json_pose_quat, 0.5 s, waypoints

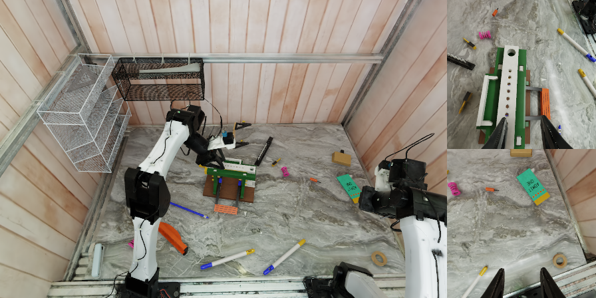R 196 -374 233, 45 -16 -88, -34 -94 0, 39. L 376 63 195, -16 -67 -72, -99 12 10, 36. Camera -123 71 887, 63 -2 -78, -2 -100 0
{"right": {"position": [0.196, -0.374, 0.233], "rotation": [0.041, 0.955, -0.166, 0.243], "gripper": 0.039}, "left": {"position": [0.376, 0.063, 0.195], "rotation": [0.308, 0.628, -0.684, 0.209], "gripper": 0.036}}

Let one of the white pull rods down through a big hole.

{"right": {"position": [0.198, -0.373, 0.230], "rotation": [0.039, 0.956, -0.167, 0.240]}, "left": {"position": [0.290, 0.028, 0.173], "rotation": [0.155, 0.813, -0.561, 0.028]}}
